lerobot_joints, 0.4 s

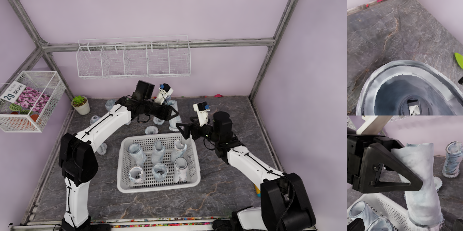R joints 15 79 45 17 -33 13, 375 -111 238, 64 73 -25, 63 -68 -37, 88. L joints -31 120 111 -34 28 -4, 448 -52 225, 32 -73 -60, -71 -60 37, 58. Camera -116 -50 876, 64 -1 -77, -3 -100 -1
{"right_j1.pos": 15.3, "right_j2.pos": 78.8, "right_j3.pos": 45.1, "right_j4.pos": 16.9, "right_j5.pos": -32.8, "right_j6.pos": 13.3, "right_grip.pos": 100, "left_j1.pos": -30.7, "left_j2.pos": 119.8, "left_j3.pos": 110.6, "left_j4.pos": -33.8, "left_j5.pos": 27.8, "left_j6.pos": -3.6, "left_grip.pos": 65}

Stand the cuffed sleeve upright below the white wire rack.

{"right_j1.pos": 12.1, "right_j2.pos": 72.5, "right_j3.pos": 47.8, "right_j4.pos": 4.8, "right_j5.pos": -40.0, "right_j6.pos": 31.2, "right_grip.pos": 100, "left_j1.pos": -30.1, "left_j2.pos": 107.3, "left_j3.pos": 96.7, "left_j4.pos": -20.6, "left_j5.pos": 7.3, "left_j6.pos": -6.6, "left_grip.pos": 19}
